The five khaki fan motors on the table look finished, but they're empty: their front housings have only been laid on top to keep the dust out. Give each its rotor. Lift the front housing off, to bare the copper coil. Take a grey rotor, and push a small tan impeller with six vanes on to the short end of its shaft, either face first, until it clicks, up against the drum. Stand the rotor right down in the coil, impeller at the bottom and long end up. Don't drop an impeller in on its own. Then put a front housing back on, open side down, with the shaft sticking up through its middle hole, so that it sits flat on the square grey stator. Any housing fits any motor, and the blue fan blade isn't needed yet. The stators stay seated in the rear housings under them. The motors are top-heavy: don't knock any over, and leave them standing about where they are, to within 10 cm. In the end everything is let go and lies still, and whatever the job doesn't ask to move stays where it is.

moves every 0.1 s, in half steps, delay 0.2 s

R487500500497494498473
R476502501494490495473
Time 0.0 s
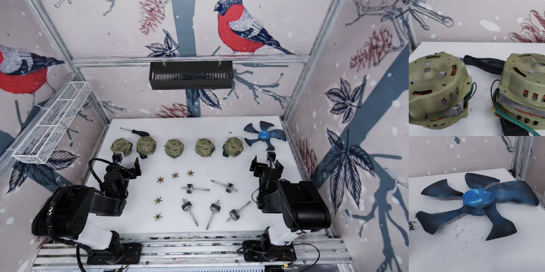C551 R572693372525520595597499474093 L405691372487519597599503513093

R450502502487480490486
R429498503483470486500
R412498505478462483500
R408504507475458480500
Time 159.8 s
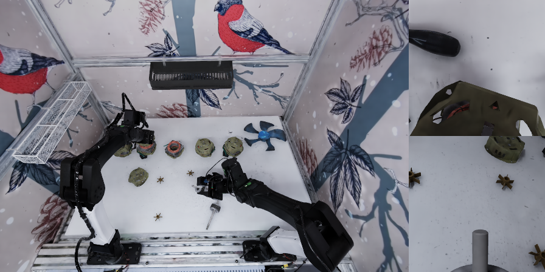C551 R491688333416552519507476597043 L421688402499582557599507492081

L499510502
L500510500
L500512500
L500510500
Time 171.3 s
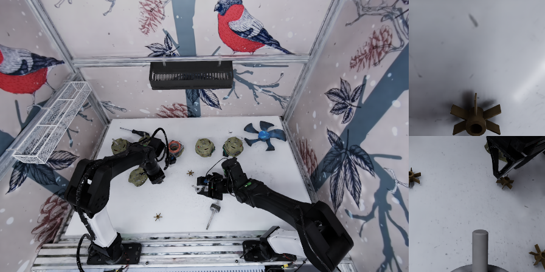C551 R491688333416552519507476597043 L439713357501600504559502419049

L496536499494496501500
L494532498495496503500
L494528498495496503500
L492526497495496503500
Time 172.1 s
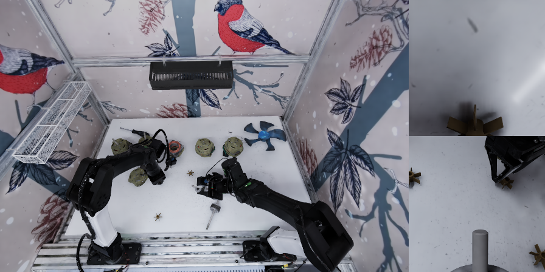C551 R491688333416552519507476597043 L440716357502600503560502420049

L496504499
hold
hold
hold
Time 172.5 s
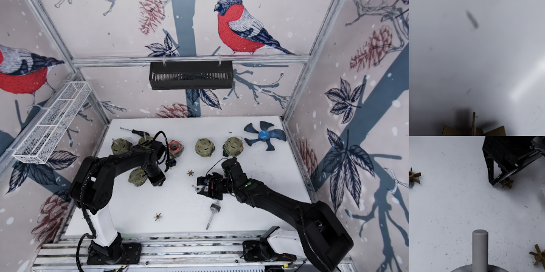C551 R491688333416552519507476597043 L439719356501600502561501420049

hold
L498500499499500502476
R499500502 L498500499499500502476
L498500499499500502487
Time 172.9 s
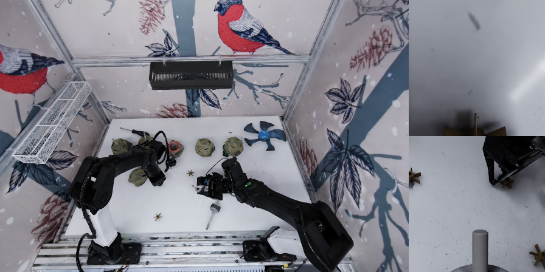C551 R491688333416552519507476597043 L439719356501600502561501421043

L498500499499500502493
L498500499499500502493
L500500500499500502493
L500492500
L500486500
L500468500
L503452502501500498490
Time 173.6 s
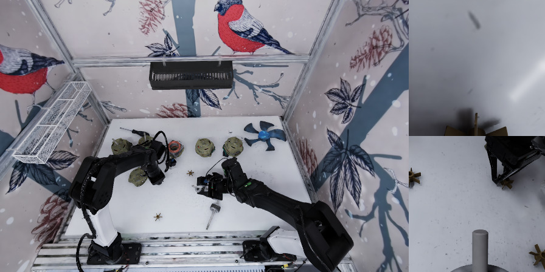C551 R491688333416552519507476597043 L439719356501600501561501421032

L514434498505500491490
L523420490505498484490
L540408478506496469490
L558404469507496459490
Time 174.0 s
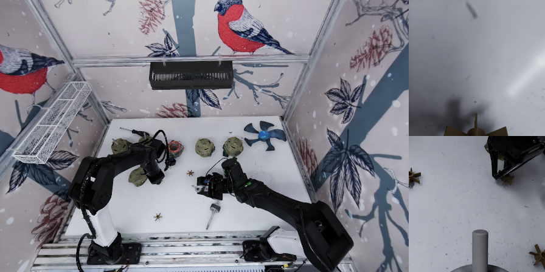C551 R491688333416552519507476597043 L438715355500600499561499421032

L552426472506496464490
L557436463503496461490
L563442453499496456490
L556448455498498460490
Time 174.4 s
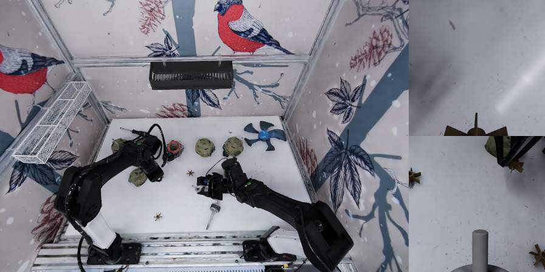C551 R491689333416552519507476597043 L443704353514599504564494423032

L563436458502496456490
L569430458503496451490
L562440460503496457490
L567434461504496452490
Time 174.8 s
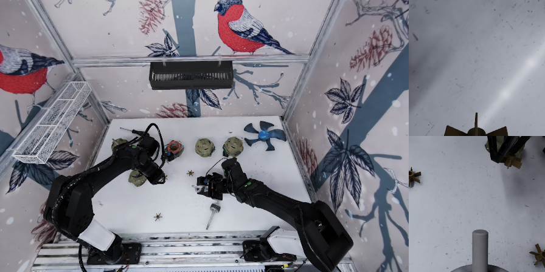C551 R491689333416552519507476597043 L449698346530595503564482425032

L570428463505496448490
L563436468506498454490
L566428468507498452490
L571424465508496448490
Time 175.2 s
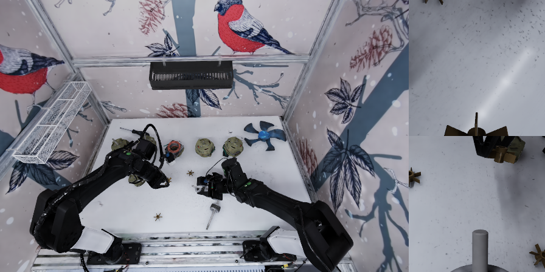C551 R491689333416552519507476597043 L456691340546589504563470428032

L563432468507496452490
L565434472508498455490
L563438481508498458490
L562444480508498461490
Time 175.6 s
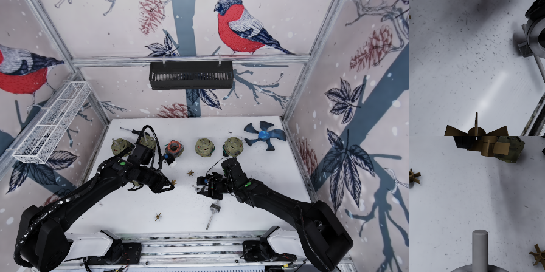C551 R491688333416552519507476597043 L463684334561579507559460430032

L547450489509500466490
L545456495511500470490
L544464499510502475490
L544468496510504477490
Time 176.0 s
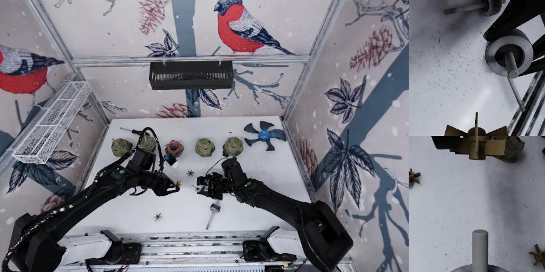C551 R491688333416552519507476597043 L470681330570571509556453432032

L540468498510504477490
L534468499512502479490
L531474499511504483490
L530476501512504484490
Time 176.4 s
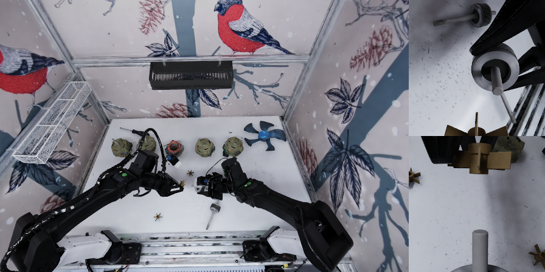C551 R491688333416552519507476597043 L474680330574567509554450433032

L529476505512504484490
L525480507513504487490
L521480506511504489490
L518482504510504490490
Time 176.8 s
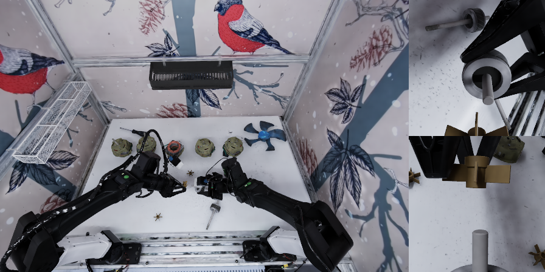C551 R491688333416552519507476597043 L476680329576565510553448433032

L515482504509504492490
L513482503509504492490
L513482503509504492490
L512484501509504492490
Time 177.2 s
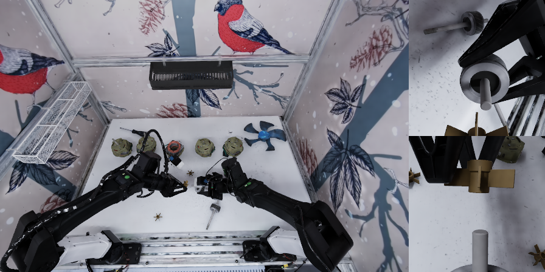C551 R491688333416552519507476597043 L477680330576564510553448433032

L509486502508504493490
L504490501505502497490
L501492498
L501494496
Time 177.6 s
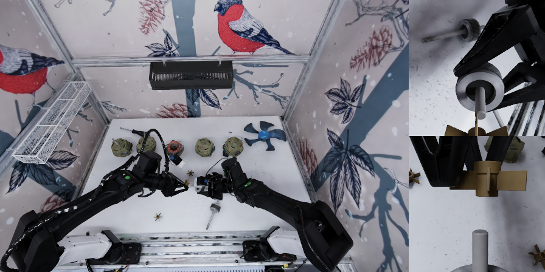C551 R491688333416552519507476597043 L478679330578562511551449431032

L500494497
L500496497
hold
hold
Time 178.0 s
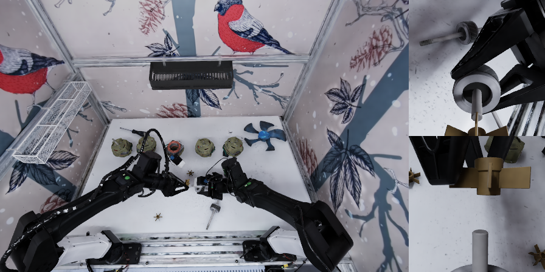C551 R491688333416552519507476597043 L479678330578561512550449430032

hold
L503506500
L506512499
L508516499
L512518501
L513518506
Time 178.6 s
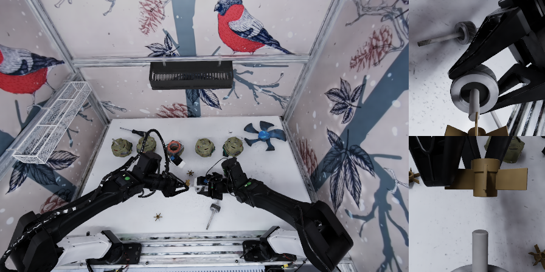C551 R491688333416552519507476597043 L479678330579561511549449429032

L514518508
L513522510496496502490
L507520511496494502490
L504516511498494503490
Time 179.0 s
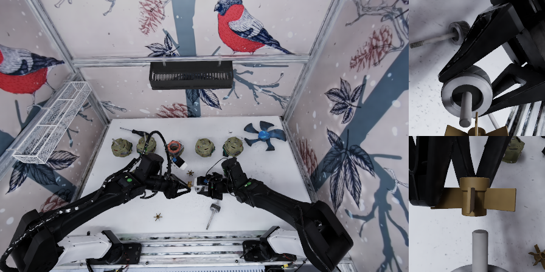C551 R491688333416552519507476597043 L481679329579560510547450428032

L501514511498494503490
L500512510498494503490
L500512510496494505490
L500514510496494505490
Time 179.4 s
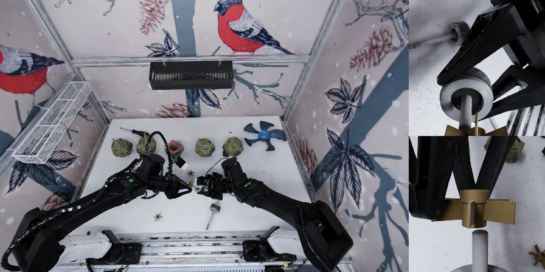C551 R491688333416552519507476597043 L482680329580559510547449428032

L499512507498494503490
L501506506
hold
hold
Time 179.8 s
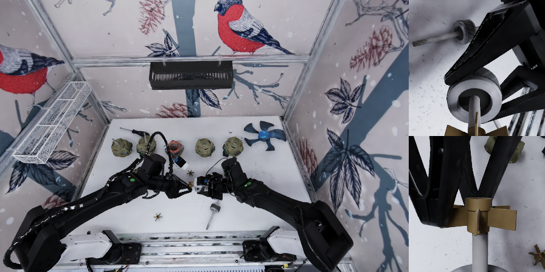C551 R491688333416552519507476597043 L482682330579561511549449429032

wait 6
L496498502
L493498502
L497500500
L501502496
L501502496
hold
hold
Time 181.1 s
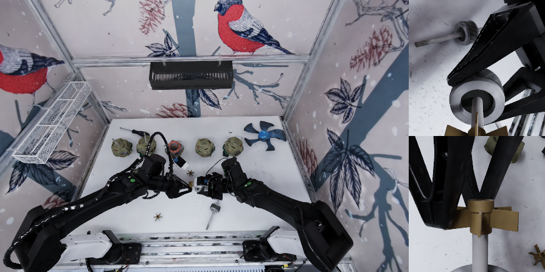C551 R491688333416552519507476597043 L482682330578561512550449430032

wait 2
L504502501
L507506501
L512510501
L514514501
L513512503
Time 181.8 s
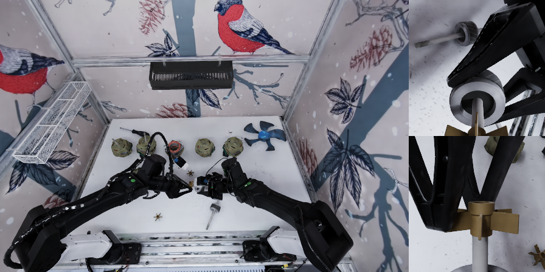C551 R491688333416552519507476597043 L482682330579561512549449429032

L513512503
L513512503
L513512503
L513512503
